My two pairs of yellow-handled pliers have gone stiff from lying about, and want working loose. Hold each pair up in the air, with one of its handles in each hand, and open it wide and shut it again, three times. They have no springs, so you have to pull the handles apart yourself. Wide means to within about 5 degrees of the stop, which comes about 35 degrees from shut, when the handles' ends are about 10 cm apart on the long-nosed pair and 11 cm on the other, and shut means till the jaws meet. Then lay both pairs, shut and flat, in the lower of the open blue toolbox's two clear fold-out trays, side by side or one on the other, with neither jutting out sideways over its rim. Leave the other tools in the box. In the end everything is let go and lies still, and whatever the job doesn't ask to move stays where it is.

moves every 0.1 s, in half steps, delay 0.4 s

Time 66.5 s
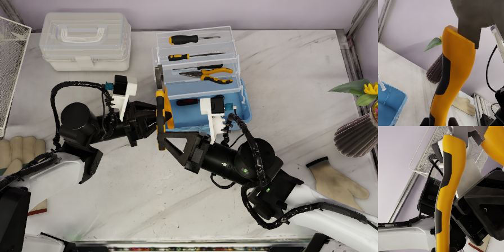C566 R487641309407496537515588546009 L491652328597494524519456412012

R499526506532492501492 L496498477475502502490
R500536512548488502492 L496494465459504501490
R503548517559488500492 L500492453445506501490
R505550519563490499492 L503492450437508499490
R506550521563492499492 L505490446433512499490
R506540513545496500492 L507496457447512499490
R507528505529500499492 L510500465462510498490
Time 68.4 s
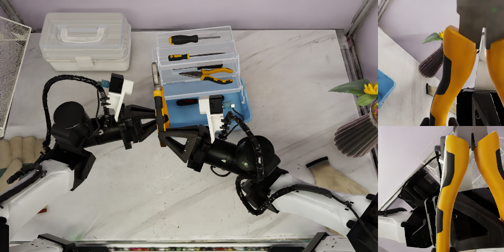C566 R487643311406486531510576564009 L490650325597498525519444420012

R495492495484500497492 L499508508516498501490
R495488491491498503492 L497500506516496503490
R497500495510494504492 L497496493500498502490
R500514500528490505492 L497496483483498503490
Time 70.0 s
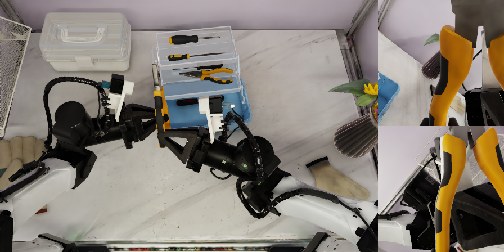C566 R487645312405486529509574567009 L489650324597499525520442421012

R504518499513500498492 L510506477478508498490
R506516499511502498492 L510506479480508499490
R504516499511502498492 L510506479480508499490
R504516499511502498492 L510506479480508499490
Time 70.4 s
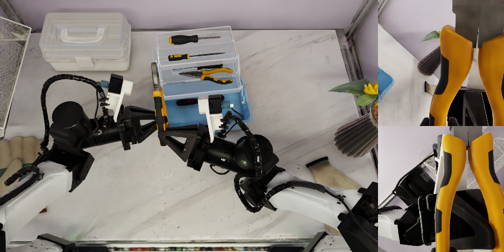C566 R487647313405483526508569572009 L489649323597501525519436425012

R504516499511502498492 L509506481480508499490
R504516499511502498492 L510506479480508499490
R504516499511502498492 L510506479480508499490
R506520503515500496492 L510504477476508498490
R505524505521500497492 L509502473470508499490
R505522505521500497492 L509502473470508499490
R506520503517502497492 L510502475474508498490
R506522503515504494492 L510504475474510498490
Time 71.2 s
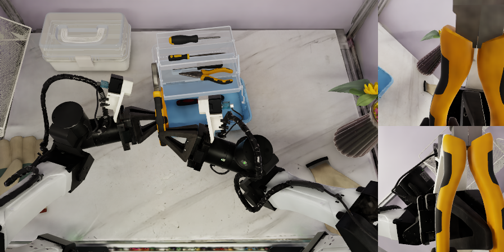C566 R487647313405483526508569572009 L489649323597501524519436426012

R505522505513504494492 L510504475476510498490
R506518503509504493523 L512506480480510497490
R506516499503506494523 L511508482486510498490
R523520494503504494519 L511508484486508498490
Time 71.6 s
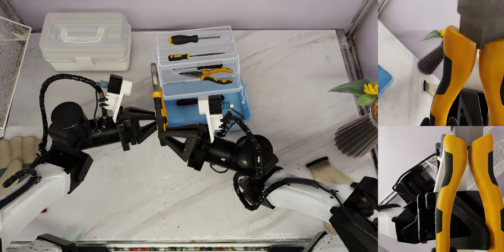C566 R487647313405481524506567574009 L489649323597502526520435427012

R544526491501504494500 L499504494488504498490
R563538490499506492500 L492502501498504510490
R572544492497506491500 L487502504508508522490
R582542486497504493500 L488500512517510531490
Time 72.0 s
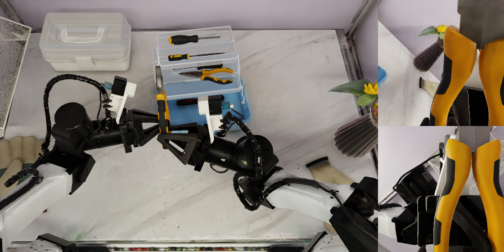C566 R487645312405480523505565576030 L491650321598502522517433428012

R587540476499502494500 L485496516523510534490
R569536477499500494500 L484504509514508527490
R568532473 L486520512511508530490
R570534471497500493500 L489530518510508534490
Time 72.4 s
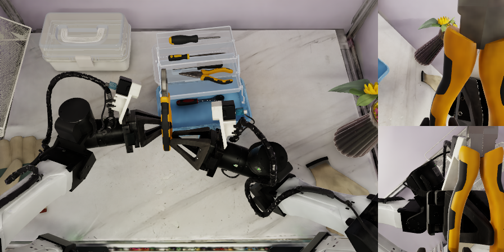C566 R498647309405480525507565576030 L492650322598511518521440423012

R576542470495500493500 L493530531516510539490
R571540474495500493500 L492528535520508540490
R554544479491498492500 L496532538519510542490
R546542481491498492500 L496536538519508544490
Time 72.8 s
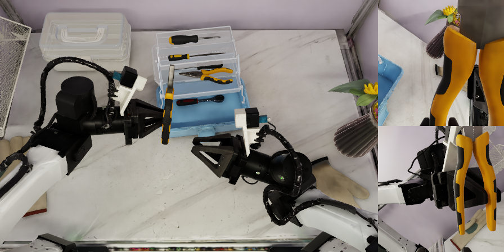C566 R507647306405479525506564577030 L491650325596522515524452415012

R529538487491498492500 L499536540519510544490
R515538492493500493500 L501536539519510544490
R509538497491500492500 L503534543519510544490
R508540501491502492500 L502534545519508542490
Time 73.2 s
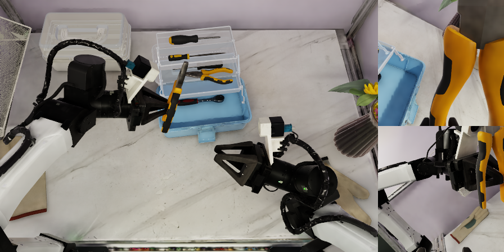C566 R517647302405479524506563578030 L492654335590540516527474407012

R508540503491504492500 L502534547519506542490
R508538503491506492500 L500534547519506542490
R507532505493504495500 L502532549519506542490
R505520507495504495500 L501530551519506542490
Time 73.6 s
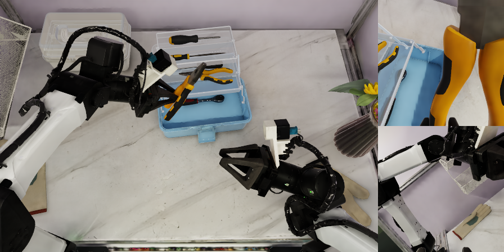C566 R518648300405479522504563578030 L495658344581556517524495403012

R503512507 L500528549519504542490
R500506502 L498528546519504542490
L495528544519504542490
L493528541519502542490
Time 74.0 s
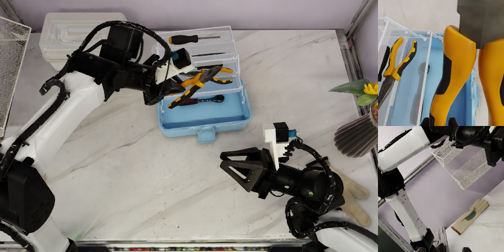C566 R519651301405482525507565575030 L499663354569569523516516403012

L487520526511500530490
L486518520509498528490
L486514520510498526490
L490510523510498524490
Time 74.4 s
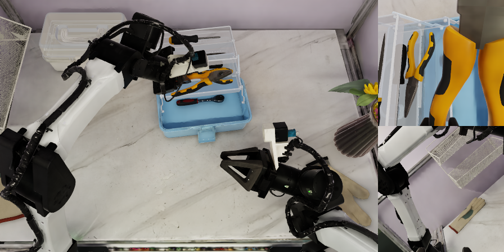C566 R519652301405483525508566575030 L501666361557577529506531405012

L491512519507496519490
L487512514503494517490
L485510514502494514490
L487508514502494513490
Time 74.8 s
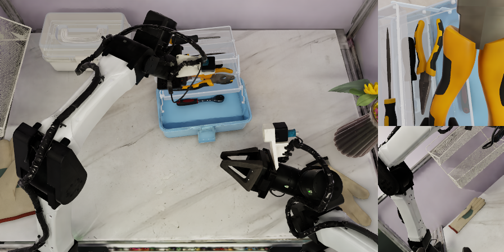C566 R519652301405483525508566575030 L502669365548581535497541409012

L489508514502494511490
L488508508501494508490
L489504504499492506490
L489500502496490501490
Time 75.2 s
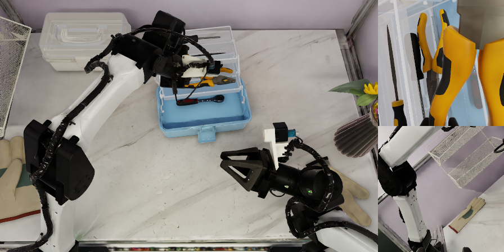C566 R519652301405483525508566575030 L502671368541583539490546412012

L489498502496490499490
L490498500494490497490
L490498500494490497490
L490498498494490497490
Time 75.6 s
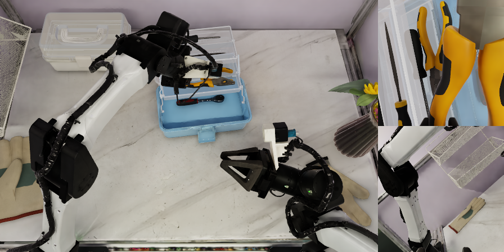C566 R519652301405483525508566575030 L502672369538584540487547413012

L492498499494492497490
L494496499496494497490
L498496500
hold
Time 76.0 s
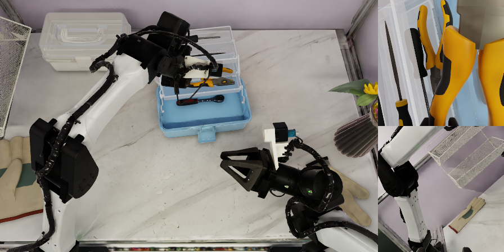C566 R519652301405483525508566575030 L502672369537584540489547412012

hold
hold
L495502519500490510490
L490508537503480521490
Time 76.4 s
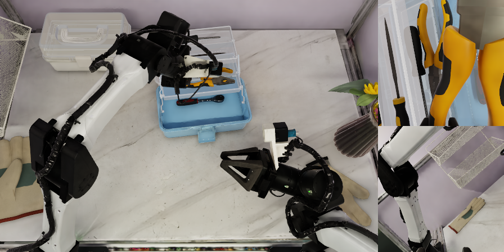C566 R519652301405483525508566575030 L501672368537584539491545411012

L487522540505474529490
L479546529501470539490
L483570507498476536490
L490576500497482530490
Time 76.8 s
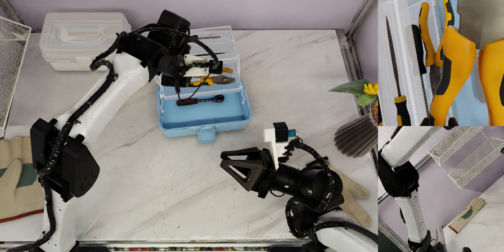C566 R519652301405483525508566575030 L501670372534584542494547412012

L489566496498486522490
L488554500500492514490
L492550501501496506490
L495544503502500502490
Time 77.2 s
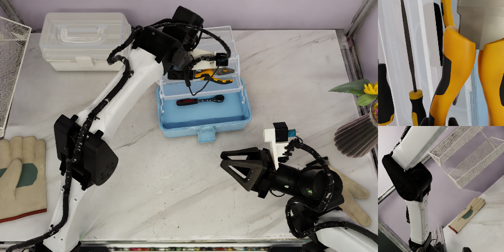C566 R519652301405483525508566575030 L500677376515587547497548412012

L499528504504502501490
L503506509507504497490
L505494509509504497490
L503496505506504501490
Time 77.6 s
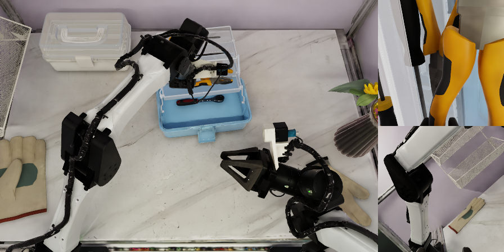C566 R519652301405483525508566575030 L499687375510590543497544410012

L500500500
L498504498501504504490
L499508496501504506490
L499504496501504506490
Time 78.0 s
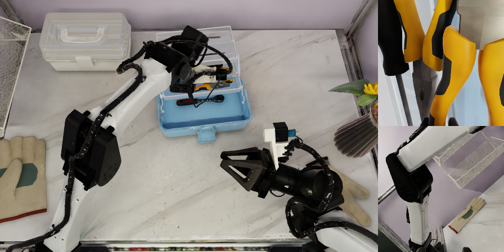C566 R519652301405483525508566575030 L499689375510589544497545411012

L497504495501504506490
L494504497501504506490
L496504497501504506490
L496504497501504506490
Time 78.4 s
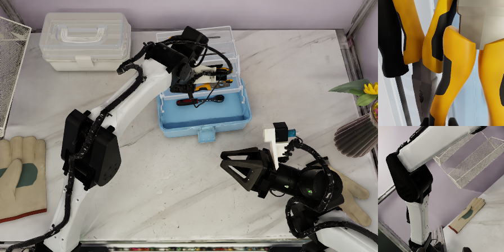C566 R519652301405483525508566575030 L499690375510589545497545411012

L496504497501504506490
L494504497
L496504497
L496504497
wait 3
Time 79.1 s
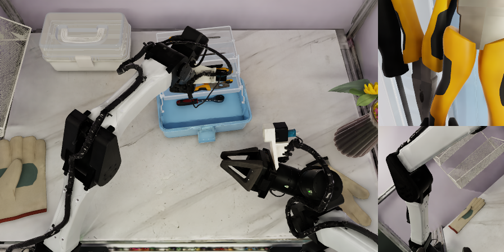C566 R519652301405483525508566575030 L499690376509589545495545411012

hold
hold
hold
L502502500
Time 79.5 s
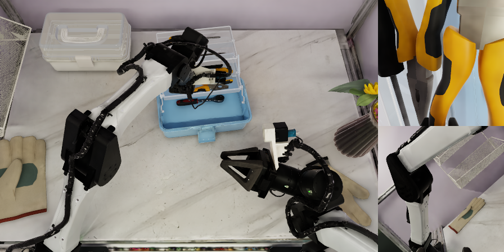C566 R519652301405483525508566575030 L499690375509589544494545411012

L502508500
L502504500500500498514
L502502500500500498510
L501480492500500498508
L499460484
L495438473500498500500
L494418464
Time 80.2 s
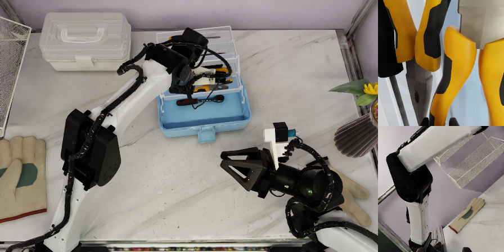C566 R519652301405483525508566575030 L499691376509589545494546411022

L494404452500502488500
L494402442500508478500
L489410421495514469510
L495418410492520462510
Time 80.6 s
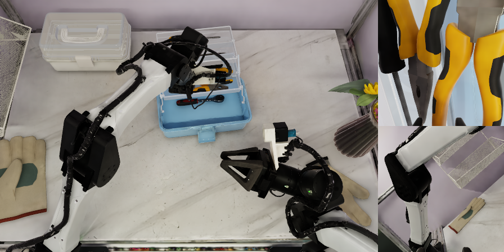C566 R519652301405483525508566575030 L499684373510589545494546411022

L502448440493518470506
L505474472495512481500
L509500497496508489500
L505518497492504497500
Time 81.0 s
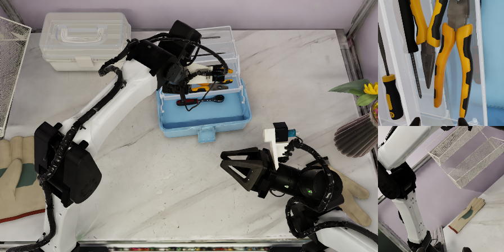C566 R519652301405483525508566575030 L497669361524587544494547412031

L500518498494502499500
L498518498494502499500
L498516500
L498512500
